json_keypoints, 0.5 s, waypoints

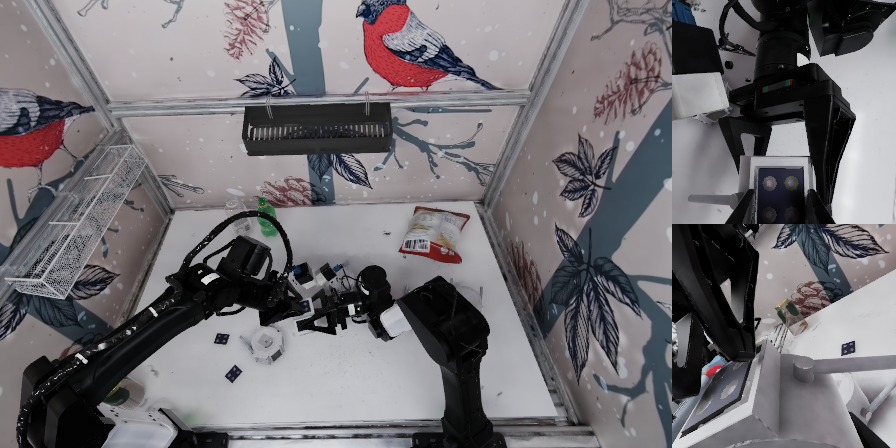R 256 34 145, -26 97 -1, 78 20 -59, 78. L 255 45 205, 16 -63 -76, -97 -26 1, 32. Camera -97 -62 895, 65 2 -76, 0 -100 -3
{"right": {"points": [286.7, -82.0, 145.5, 217.8, 24.1, 173.4, 294.2, 43.9, 115.8]}, "left": {"points": [235.0, 121.2, 296.1, 229.4, 38.3, 205.6, 279.7, 51.8, 205.2]}}

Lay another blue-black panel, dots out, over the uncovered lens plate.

{"right": {"points": [286.8, -82.0, 145.5, 222.5, 25.3, 169.8, 289.7, 42.7, 119.4]}, "left": {"points": [242.1, 91.6, 323.2, 247.4, 37.5, 215.5, 270.5, 46.6, 214.9]}}
